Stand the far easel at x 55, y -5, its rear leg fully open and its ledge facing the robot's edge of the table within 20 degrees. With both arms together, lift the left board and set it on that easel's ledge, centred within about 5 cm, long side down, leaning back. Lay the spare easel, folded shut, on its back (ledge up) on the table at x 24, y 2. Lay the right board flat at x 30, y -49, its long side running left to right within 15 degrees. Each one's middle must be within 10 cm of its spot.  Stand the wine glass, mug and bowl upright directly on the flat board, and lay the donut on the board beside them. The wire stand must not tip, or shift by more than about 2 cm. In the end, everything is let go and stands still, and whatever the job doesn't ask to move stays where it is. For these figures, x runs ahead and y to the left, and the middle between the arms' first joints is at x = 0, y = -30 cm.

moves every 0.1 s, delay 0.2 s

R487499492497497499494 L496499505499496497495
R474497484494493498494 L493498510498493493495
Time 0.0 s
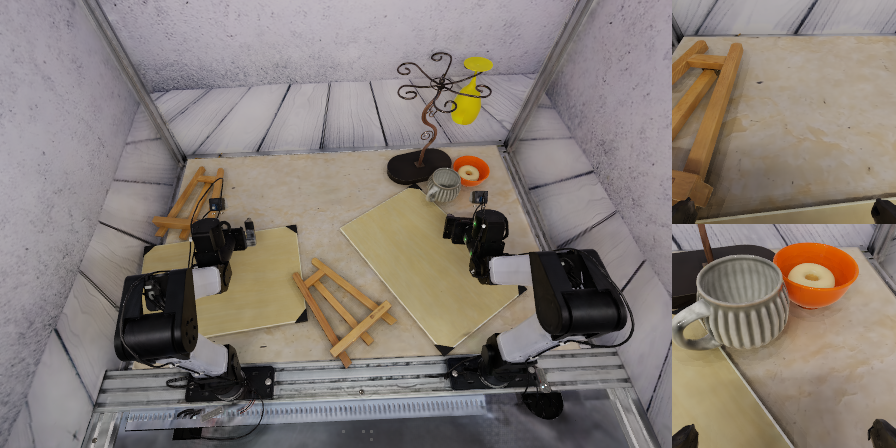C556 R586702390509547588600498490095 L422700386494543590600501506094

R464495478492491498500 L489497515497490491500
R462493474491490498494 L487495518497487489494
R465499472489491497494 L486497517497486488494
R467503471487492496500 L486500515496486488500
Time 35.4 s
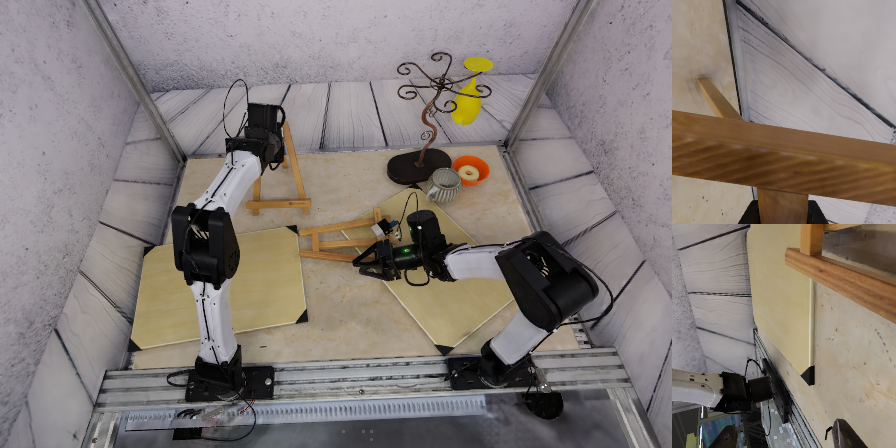C556 R508697350406534496534594499052 L454670435500556583498417556019

L496515473498498502490
L497512480496498502490
L498511485495498502540
L498511486494498502540
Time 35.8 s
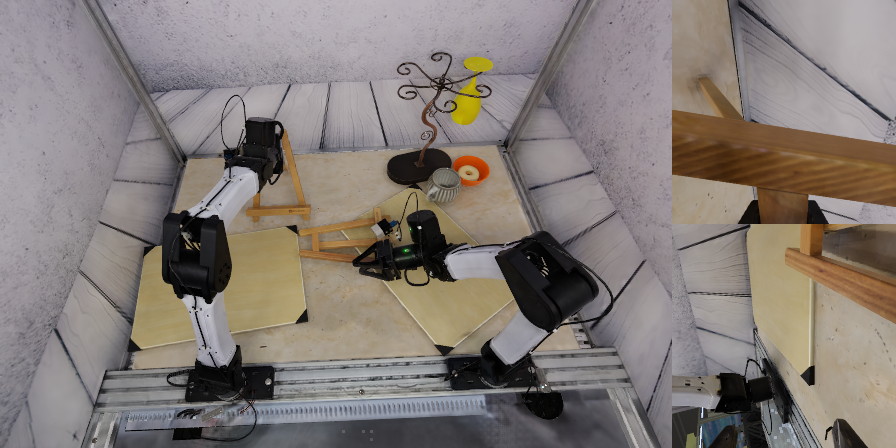C556 R508697350406534496534594499052 L453671431500552586498414552019

L498511486495498502539
L499503489498498501511
L499501491499498501505
L500499492
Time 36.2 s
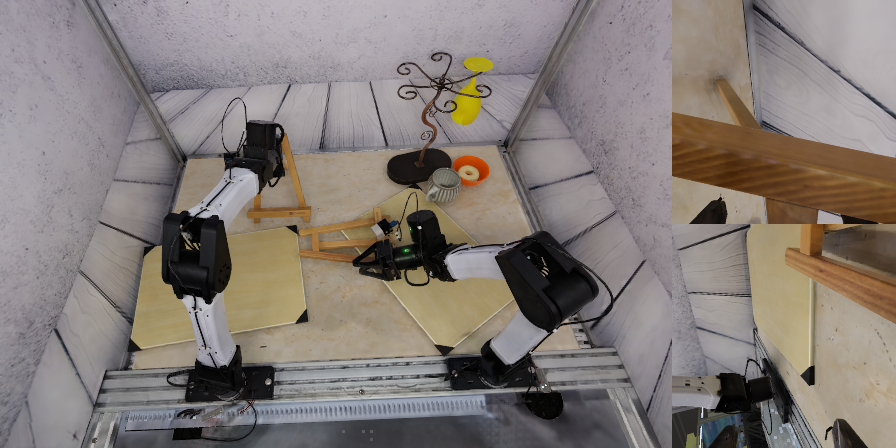C556 R508697350406534496534594499052 L453674429499556583498417556065

L500495493
L500492496
L499485488
L499482480
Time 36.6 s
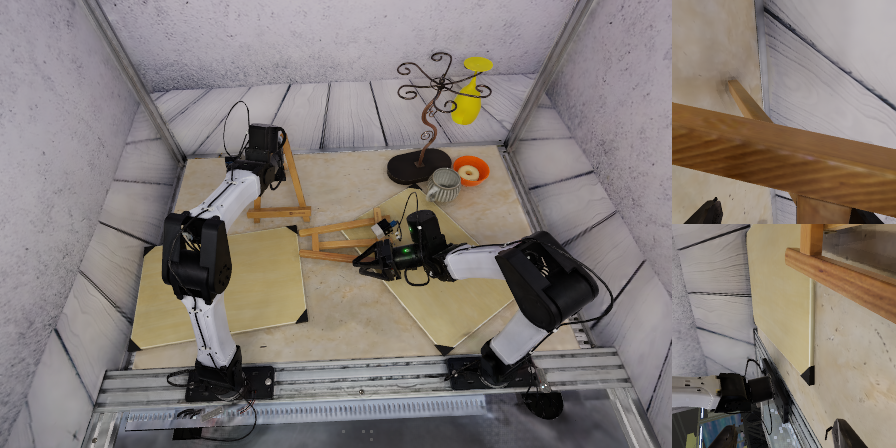C556 R508697350406534496534594499052 L453676427498557582499418557065

L500476466
L501469458
L501474455498502502500
L501482456496504504500
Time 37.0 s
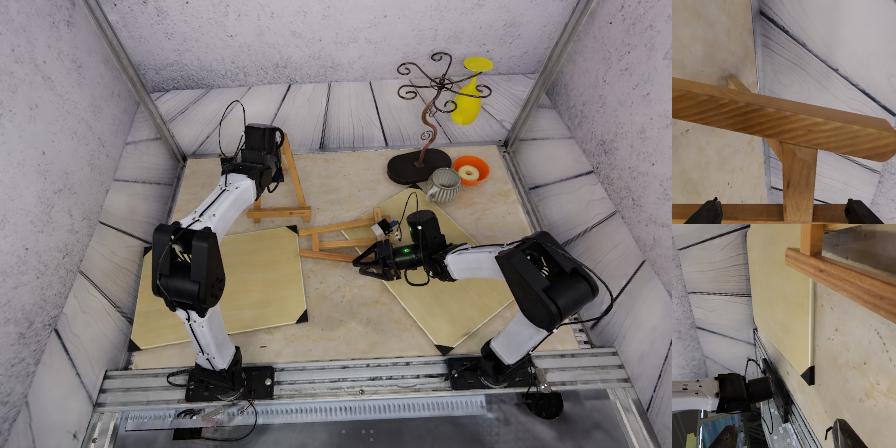C556 R508697350406534496534594499052 L453669420497555583498417555065

L500498471494503505500
L501515474490508510500
L503526473487512514500
L504530466484516518505
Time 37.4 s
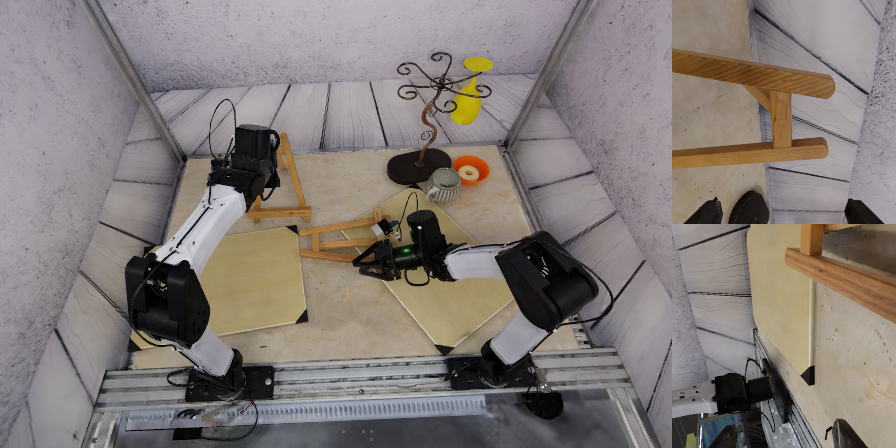C556 R508697350406534496534594499052 L454658407499554584500416554065

L507525462484519518505
L509522461485521518506
L509524460485521518500
L508527459484522519500
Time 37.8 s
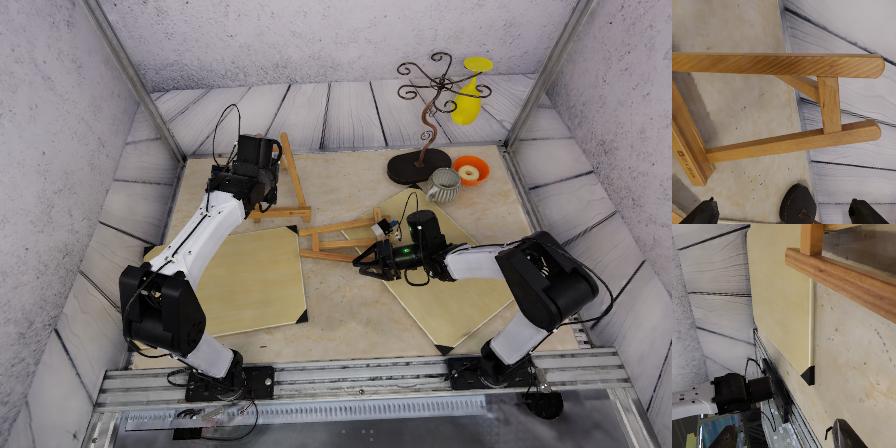C556 R508697350406534496534594499052 L455664397499565576519425563070

L508528459483522519500
L507528460483521519505
L506528460483521519505
L505529460483521519505
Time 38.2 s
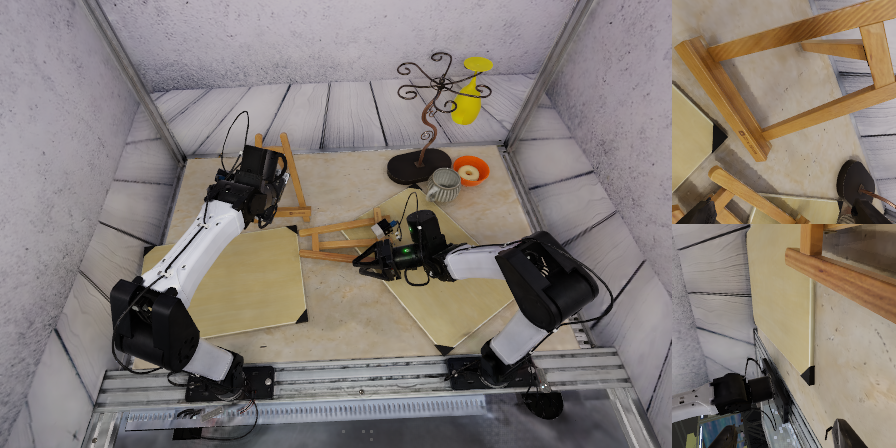C556 R508697350406534496534594499052 L458670384501575566546441567074

L503529460483520519500
L502530460483520520500
L501531460484519520500
L500534459484519521505
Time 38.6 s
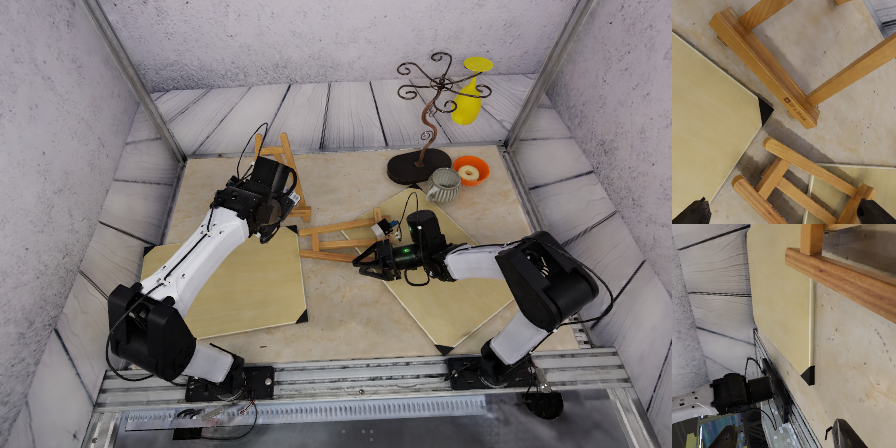C556 R508697350406534496534594499052 L461676373501583556564457564078

L500535459484519521505
L497525472488513516500
L497525473489513515500
L497528472489513516500
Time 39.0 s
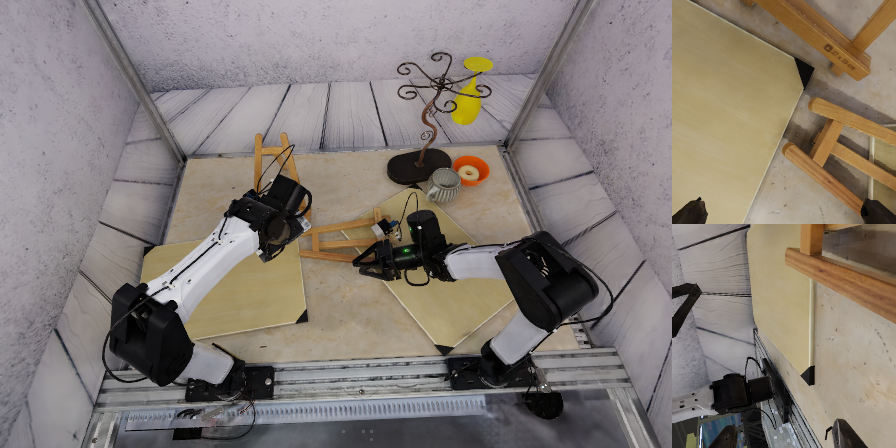C556 R508697350406534496534594499052 L463685361495590544581478554083

L496525477490511514500
L498527474489512515506
L498529473488513516506
L495527478489510515500
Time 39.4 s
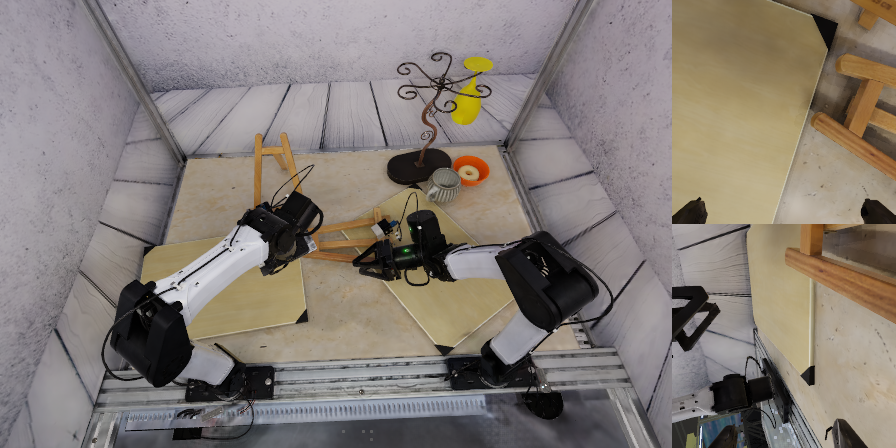C556 R508697350406534496534594499052 L465691354490592537589491545084

L496529476488511516500
L495528478489510515500
L495528477489511516500
L495523482490508513500
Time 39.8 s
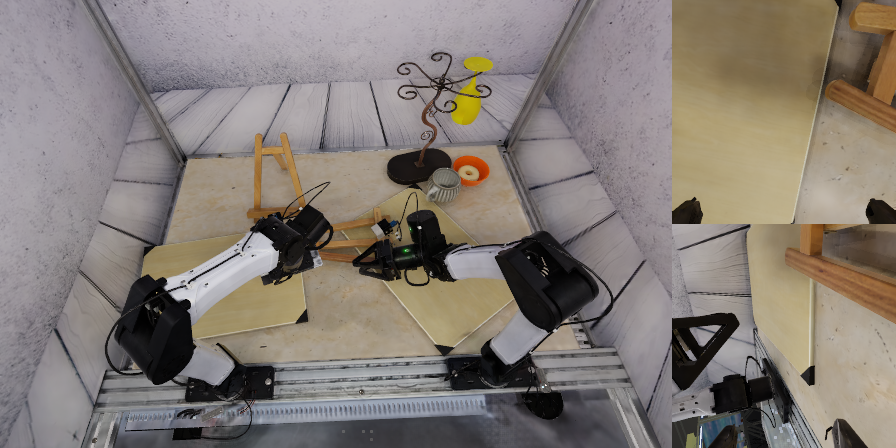C556 R508697350406534496534594499052 L466697347485594532594503535088

L494519485491507512506
L493517487492506511506
L493518485492506511500
L493518485492505511500
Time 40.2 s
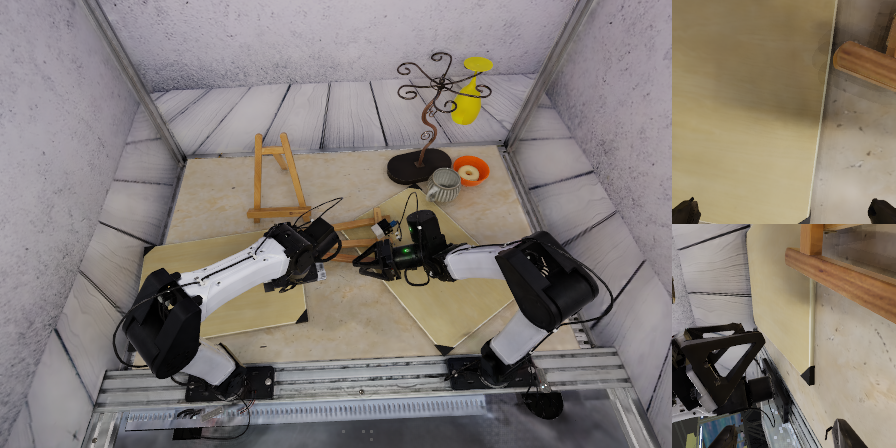C556 R508697350406534496534594499052 L467701343480594528596512526092

L493516487492504510500
L492514488493504510500
L492514488493504510500
L492515487493504510500
